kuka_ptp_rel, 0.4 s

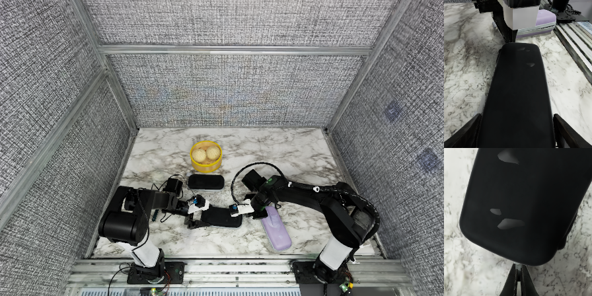R joints 42 101 59 -39 -17 -61, 210 -49 26, -8 30 -95, 97 25 0, 4. L joints -9 96 32 -16 63 80, 205 121 38, -7 -90 -44, -100 8 0, 79. Camera -121 68 877, 64 -1 -77, 0 -100 0

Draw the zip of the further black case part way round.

R: PTP_REL {A1 6.01, A2 -6.90, A3 -8.09, A4 6.62, A5 5.34, A6 22.41}
R: GRIP(0.0)
L: PTP_REL {A1 -0.09, A2 -0.05, A3 0.05, A4 0.06, A5 -0.01, A6 -0.18}
L: GRIP(60.9)
